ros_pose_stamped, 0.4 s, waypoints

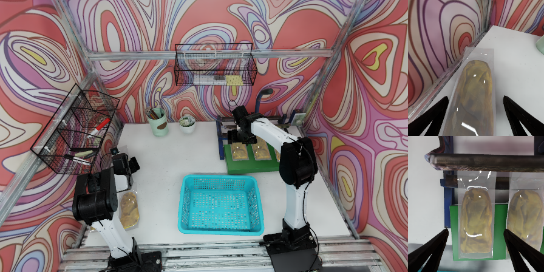R 456 -205 119, 37 -4 -93, -11 -99 0, 92. L 441 399 48, 76 33 -57, 39 -92 0, 92. Camera -142 52 880, 65 -8 -75, -13 -99 -1
right_pose: {position: {x: 0.4556, y: -0.2046, z: 0.1195}, orientation: {x: 0.980, y: -0.055, z: 0.191, w: 0.009}}
right_gripper: {position: 0.0917}
left_pose: {position: {x: 0.4412, y: 0.3994, z: 0.0485}, orientation: {x: -0.867, y: -0.177, z: -0.456, w: 0.096}}
left_gripper: {position: 0.0922}

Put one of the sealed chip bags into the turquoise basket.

right_pose: {position: {x: 0.4586, y: -0.2043, z: 0.0612}, orientation: {x: 0.980, y: -0.059, z: 0.191, w: 0.010}}
right_gripper: {position: 0.0922}
left_pose: {position: {x: 0.4412, y: 0.3994, z: 0.0485}, orientation: {x: -0.867, y: -0.176, z: -0.456, w: 0.095}}
